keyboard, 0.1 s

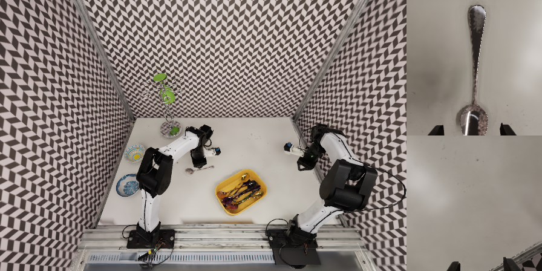R 481 754 414, 0 100 0, 64 0 77, 34. L -30 793 458, 1 100 4, 26 3 -97, 42. Camera 871, -1 78 63, 100 1 0

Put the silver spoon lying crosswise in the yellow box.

-
